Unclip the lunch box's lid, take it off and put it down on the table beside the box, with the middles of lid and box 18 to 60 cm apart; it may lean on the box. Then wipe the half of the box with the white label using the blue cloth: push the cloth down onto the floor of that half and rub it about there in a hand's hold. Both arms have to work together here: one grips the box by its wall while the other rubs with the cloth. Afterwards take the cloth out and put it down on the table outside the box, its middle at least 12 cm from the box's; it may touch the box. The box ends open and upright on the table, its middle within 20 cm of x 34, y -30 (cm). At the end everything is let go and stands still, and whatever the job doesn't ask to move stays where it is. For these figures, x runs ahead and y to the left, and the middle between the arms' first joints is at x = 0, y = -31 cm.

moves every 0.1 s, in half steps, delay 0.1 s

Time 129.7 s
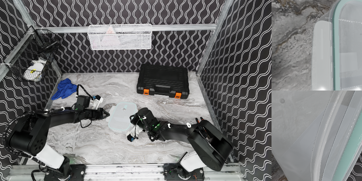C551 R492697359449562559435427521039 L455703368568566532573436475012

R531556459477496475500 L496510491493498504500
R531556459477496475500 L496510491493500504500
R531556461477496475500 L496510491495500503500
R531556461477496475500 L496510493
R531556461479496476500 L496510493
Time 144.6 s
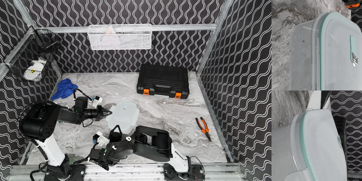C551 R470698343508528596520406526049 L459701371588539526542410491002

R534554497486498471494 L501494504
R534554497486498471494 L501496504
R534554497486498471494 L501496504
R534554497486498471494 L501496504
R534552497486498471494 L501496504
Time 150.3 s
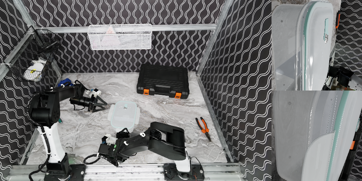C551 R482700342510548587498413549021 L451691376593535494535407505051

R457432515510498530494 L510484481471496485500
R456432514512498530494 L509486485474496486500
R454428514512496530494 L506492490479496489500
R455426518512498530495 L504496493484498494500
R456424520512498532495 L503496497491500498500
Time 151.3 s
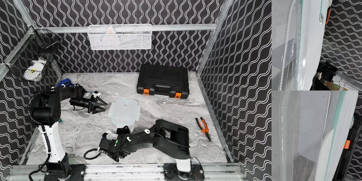C551 R483696345511549587496413550007 L452688374596527491529406519051

R453438508512498532507
R456444507512498532500
R467458507511498526500
R479476506508500516500
R486488504506500509500
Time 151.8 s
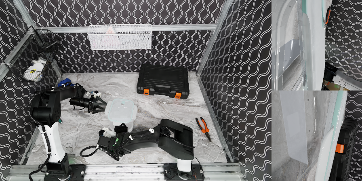C551 R479690346505547588505412547007 L452688374596527491529406519051

R492494502503502505500
R496498501
hold
hold
R501504498
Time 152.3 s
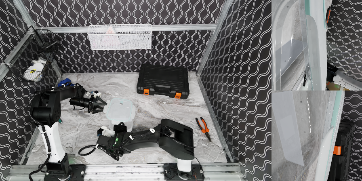C551 R478688347503546589508411545007 L452688374596527491529406519051

R499504498
R501506498
R501506498
R501506498
R501506498
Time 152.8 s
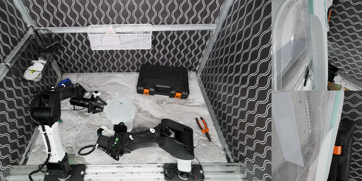C551 R477688347503545589510411545007 L452688374596528491529406518051

R501506498
R502506499
R500506500
R500504500
hold
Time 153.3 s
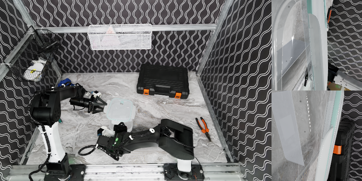C551 R478688347504545589509411545007 L452688374596528491529406518051

hold
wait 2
L512496497499492511500
L524492496495484522500
L535490493497484521500
L540480502503486518500
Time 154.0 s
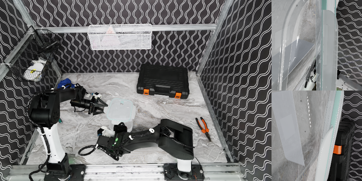C551 R478688347504546589509411545007 L454690372594533492534409523051

L538488513505488511500
L535502507500490508500
L522502505501492504491
L510492506504494501491
L497492505506494500478
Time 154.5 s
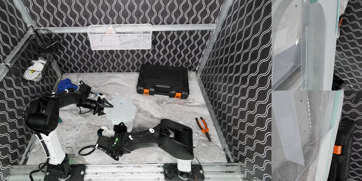C551 R478688347504546589508411545007 L461691372592539495539412526046

L494496500506496500483
L493498496506496498475
L493498498506498498484
R500502500500500500514 L494492500506498498481
R499502498500500500509 L491494498504496501484
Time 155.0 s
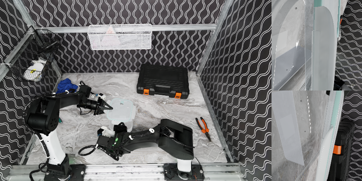C551 R478688347504545589508411545009 L461691372593537496537410523016

R499502498500500500505 L489502497500494506486
L488512495494494510488
L486516493493492512489
L486516493493494512489
L488516495492494510490
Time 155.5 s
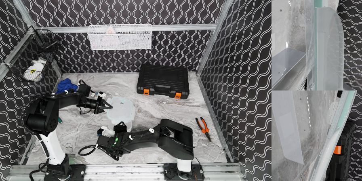C551 R478688347504545589508411545017 L461689372594534496534408519012

R500502500500500500512 L491518498492494510490
R500500500500500500512 L493520498494496508490
R500500500500500500507 L493520498494496508490
L494520500494496508490
L496518499494496508490
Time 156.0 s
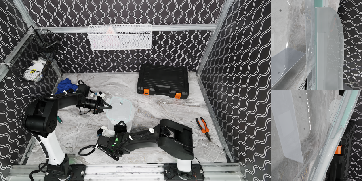C551 R478689347504546589508411545028 L461688372594535497535408520012

L496518499494496508490
R500490477501500502510 L494504502501494504490
R499482457500500500510 L495488503507492502490
R499472442500500500510 L496470507514490498490
R508466442501502498505 L499456513521490494490
R520476466503504495500 L502438516528492489490
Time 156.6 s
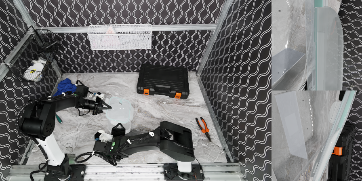C551 R475686339500547588510412546041 L460687371593537502536409520011

R526488487504506493500 L506424517531496484490
R526494504504506493500 L508418516532498481491
R519494508505506495500 L511428512528504480492
R514492507505504495500 L517420508533508477492
R512492507505504495500 L519412508537512476492
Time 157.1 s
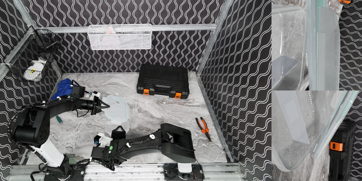C551 R476684336501547588510412547042 L458685372591540513537410522009

R510492508505502495500 L520406505539514473492
R506494507 L522402505540516473492
R503498503 L521402503540518473492
L523404500541518475492
L522404498541520475492
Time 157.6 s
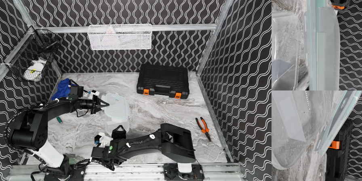C551 R477683336503545589509411545042 L457682374591538518534408520009

L522408496541520475492
L522414496540522477492
L521420494536522478492
L523422494536522478492
L523422494536522478492
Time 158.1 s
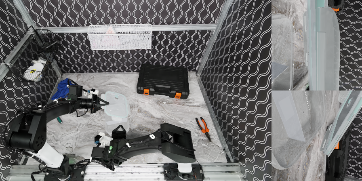C551 R477683336503545589509411545042 L457680374591536521533407518009

L521422494536522478492
L522428490532524479492
L520440489526522481492
L518452489519520485492
L514462490513516486492
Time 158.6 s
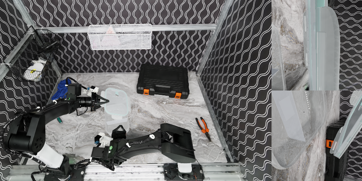C551 R477683336503545589508411545042 L458674375593530521529405508009

L510470491510514489492
L508482490504510493492
L504492493501506496492
L501500496
hold
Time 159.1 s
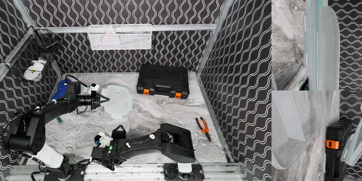C551 R477683336503545589508411545042 L460669374596524517524403500009

hold
L500504500
L500504500
L500504500
L500504500
L500504500
L500504500
L500504500
L500504500
L500504500
L500504500
L482506525499492502492
L464506551499486502492
L450508571498482501492
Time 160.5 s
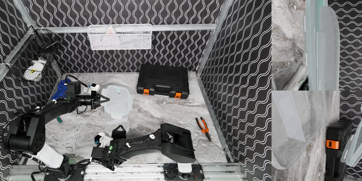C551 R477683336503545589508411545042 L459669374596524517524403500009

L440512586498480501492
L439520584494480502492
L443518581496480501492
R500498500491496504500 L443516581496480501492
R500496500484490508500 L443518581496480501492
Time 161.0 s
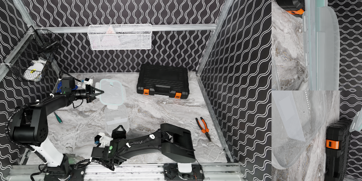C551 R477683336503545589508411545042 L449669389593524529524403503009

R499494498476486512500 L442518585498480501492
R495482495472482520500 L440516586498478501492
R484476494469480525500 L440516586498478501492
R481482492469480525500 L440516586498478501492
R481488492465478524500 L438522587498478501492
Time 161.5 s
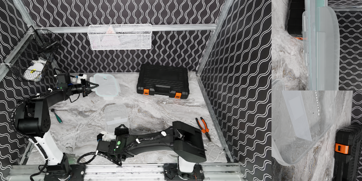C551 R479683337496557582508418557042 L439670403588524540524403506009

R481490490463474524500 L436530587498478501492
R479490489467476523500 L446532572498482499492
R474488488465474526500 L455550557498484501492
R467490486462472529500 L465566546500488500492
R468494488459470531500 L474586536500492500492
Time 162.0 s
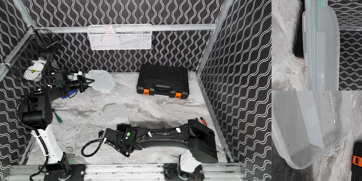C551 R479683338483571568509432573042 L430674416584525549523403510009

R464492489457468534500 L478600526500494500492
R463490485468472529500 L484580517
R457490484468470529500 L486584508
R453492485467468531500 L487592505
R457490486472474528500 L487584505
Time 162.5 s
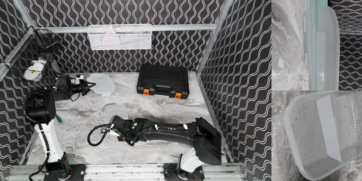C551 R477686338469583547506452588042 L429686419583524550523403509009

R456490491469472531500 L488596501
R449494488465468532500 L488598501499496502492
R446498489460466535500 L488594503496496516492
R443500494458466536500 L488592501488496526492
R439494489459462540500 L492576500486498535514
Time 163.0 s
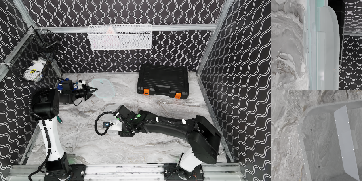C551 R475691340458587525502473596042 L428700419582526551525404510009

R437484488460462544500 L490574501480496540513
R445484486460462544500 L488572493478496543531
R452484482460462544500 L483564484476498541520
R458476482473468538500 L469546477481498532514
R462468481485476531500 L459526476485498521500
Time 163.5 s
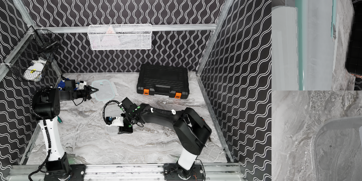C551 R472697341445583495491501600042 L427708420574547549544412517041

R462458483494482526500 L459512476489500513500
R466460490500486523500 L458500482494500508500
R469462494501488520500 L462492487498500507500
R472466497501490518500 L468490490
R477470498502492516500 L475490490
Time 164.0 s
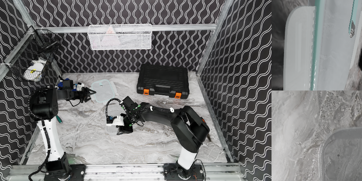C551 R470695339440579487485505599042 L422710417571554546550416521043

R485480498501496510500 L475490490
R493490498 L475490490
R497494497 L477490492
R499496498 L484492494
L490492494
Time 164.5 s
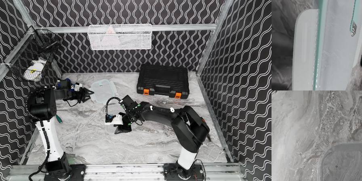C551 R467693339435575485482504598042 L419710415570555546551417522043

L493492496
L493492496
L493492496
L493492498
L498494499
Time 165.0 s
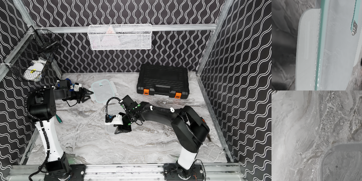C551 R467693339435575485482504598042 L418709415570555546552417522043

L500496500
hold
hold
hold
hold
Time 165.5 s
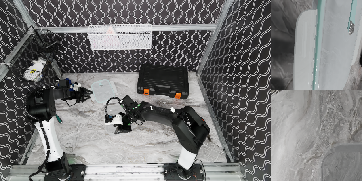C551 R467692339435575485482504598042 L417709415570555546551417521043

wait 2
R502518501499498498500 L484478488501498504500
R504534501499496498500 L467456478502496508500
R506548500500494500500 L456434472508488529505
R508564500499492498500 L451428469513480548505
R512574497497492497500 L449460464510474563512
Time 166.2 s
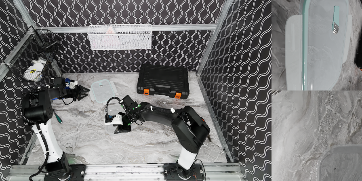C551 R467693339434574486481502598042 L413699413565556550555419519046

R510574497497492497500 L441492466510470572510
R507568496498494499500 L432526470508466577514
R506562498 L422538479508464579509
R506550498 L406536498513464581515
R508540498 L394524513520464584510
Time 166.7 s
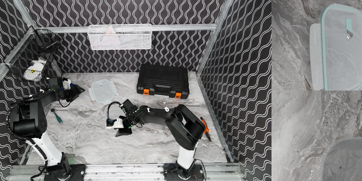C551 R467701339436575485479502598042 L404694406531571563580444523067

R508532498496496499478 L379524534522464585515
R509530496495496497478 L371524546525464587509
R511532495493498498468 L363526561525464587514
R511532495493498498480 L360542565522462585510
R511528495493498498494 L395542542512470563506
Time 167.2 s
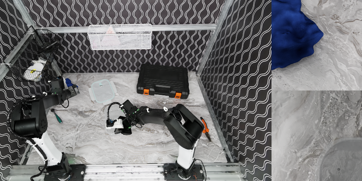C551 R467702339435574485478500598004 L385697413487565574593482532089

R513528493495498495500 L432520524509478541500
R512530491494498493500 L460494513510484524500
R512530491494498493500 L471492510510488516500
R512530491494500493499 L479500506505490511500
R512530491494500493500 L484508502502490508500
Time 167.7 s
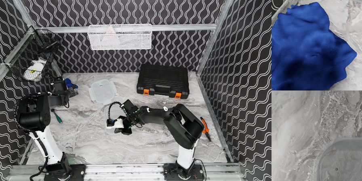C551 R467702339434573485478500597002 L376700418470558576592499538092

R512530491494500493500 L487514499500492506500
R512530491494500491500 L493516498
R512530491494500491499 L497516497
R514530490494500491500 L501510498
R514530490494500491500 L503506497
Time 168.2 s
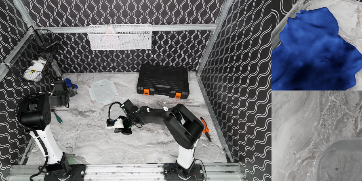C551 R466702339433573485478500597002 L374700418464556575591502542092

R514530490494500491500 L503506497
R514530490494500491500 L501506498
R514530490494500491499 L501506498
R514530490494500491500 L503506497
R514530490494500491499 L503506497
R514530490494500491500 L503506497
R512530491494500491499 L501504498
R514530490494500491500 L501504498
R514530490494500491500
R514530490494500491499
R514530490494500491499
R514530490494500491499
R514530490494500491500
R513522493494498491525 L489502528
R511516495494496491525 L475504554
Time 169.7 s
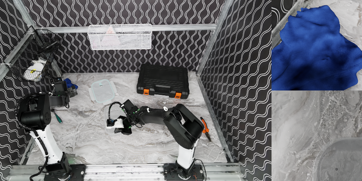C551 R466702339433573485477500597005 L374701418464556574591502542092

R512508497494494491518 L472502567
R506498500497496497505 L463494574
R499492504500496500505 L458490575
R497494503 L460492570
R497496503 L462498570
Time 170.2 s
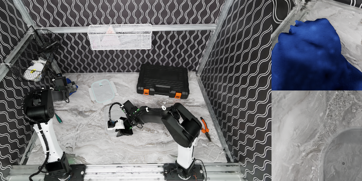C551 R468706339437575482475503597030 L369703431464556575591501542092

R497494503 L462502570
R495494503 L467500564
R495492505 L469512554
R495492505 L474526542
R495490505 L480544528
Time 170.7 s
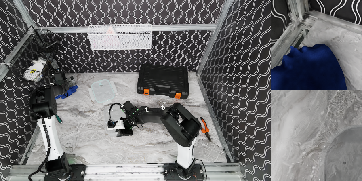C551 R468706338437576481475503597030 L363705443464556575591501542092

R495490505 L487558514496502499500
R495490505 L493556498493502496500
R497492503 L495544497493500496500
L497554490486500493500
L495552487486498495500
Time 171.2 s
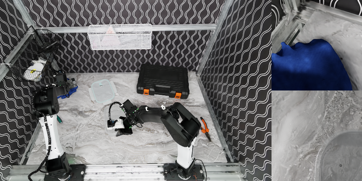C551 R468705339436575481475503597030 L362713446466557574591501541092

L497560482482498494500
L498566478480498493500
L498570476477498492500
L499576471475498492500
L500580469475498490500
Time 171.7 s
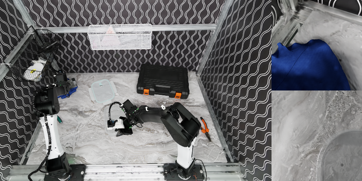C551 R468705339437575481475503597030 L362713447466558574591501541092

L500584467473498491500
L501588465473498491500
L501588465473498491500
R500500500500500500471 L501588463473498491460
R500500500500500500470 L501586463473498491460
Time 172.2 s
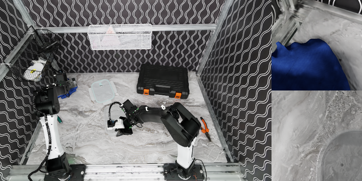C551 R468705339437575481475503597021 L362713448467558574591500541084

R500500500500500500488 L502594458471498491460
R501502498498502499495 L504602453468498490460
R501502498498502499495 L505600455468498490460
R501502498498502499495 L505600455468498490460
L505600455468498490490
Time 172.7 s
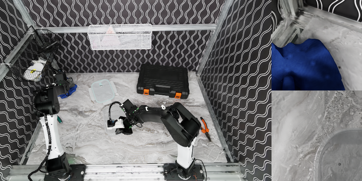C551 R468705339436575481474503597006 L362712449466557575591500541059

L507600455468498490490
L505600455468498490490
L505600455468498490490
L505600455468498490490
L507600455468498490490
L505600455468498490490
L505600455468498490490
R501502498 L505600455468498490490
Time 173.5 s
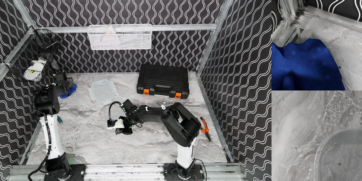C551 R468705339436575481475503597006 L362712449466557575591500541059

R503502497 L505600455468498490490
R503502497 L505600455468498490490
R503504497 L505600455468498490490
R503504497 L505600455468498490490
R503502497 L507600455468498490490
R503504497 L505600455468498490490
R503504497 L505600455468498490490
R503504497 L507600455468498490490
R503504497 L507600455468498490490
R503502497 L505600455468498490490
R503502497 L505600455468498490490
R503502497 L505600455468498490490
R504502499 L505600455468498490490
L507600455468498490490
L507568455475498492490
L506538453480498495490
L508510450485498498490
L508482452490498501490
L518462452492502502490
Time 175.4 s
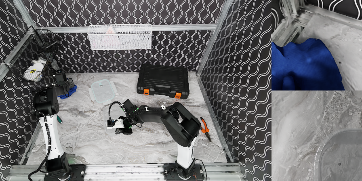C551 R467705340436575481475503597006 L362711446466557575591500541058

L527442454495504505490
L554442438491510506460
L579440430488518509460
L600430422486522510460
L604418423488526511460
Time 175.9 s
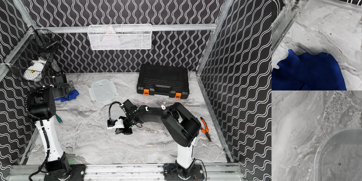C551 R467705340436575481475503597006 L371707434470562573593503536052

L600410424493524512490
L596410423493524512490
L596418423491526513490
L595426421487528514490
L593432422481532515490
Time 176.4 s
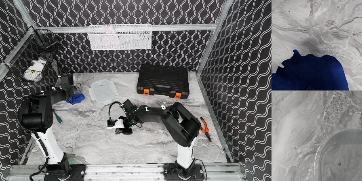C551 R468705340436575481475503597006 L393695418481567572598510517052

L593434422475538517490
L592438424470544518490
L595438428466550519490
L598432433466556519490
L600428432464562520490
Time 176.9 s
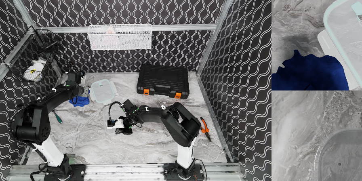C551 R468705339436575481475503597006 L413687406492577563597520488052

L601436426461564518490
L600442422459564519490
L599464418456564520490
L598486415452564521490
L593506412448564522490
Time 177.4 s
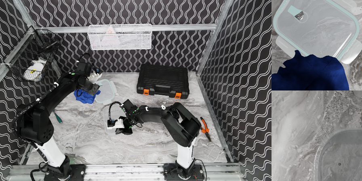C551 R468705339436575481475503597006 L435675397506588547582523447052

L590508410448564522490
L588504411450564521490
L588502411452564521490
L586502409454564520490
L583502408454564520490
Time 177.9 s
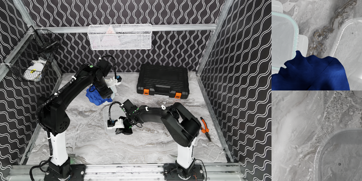C551 R468705339436575481475503597006 L456676385508598520550513415052

L549500425463544516490
L514496443472526511490
L483492453480510509490
L478486471489504505490
L483486482492502502490
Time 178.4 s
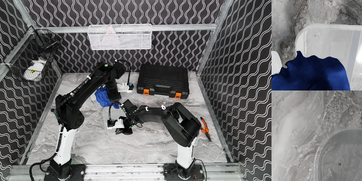C551 R468705339436575481475503597006 L467678377503600503528502404052

L486486485494500502490
L488486487
L494488491
L499490496
L501490498
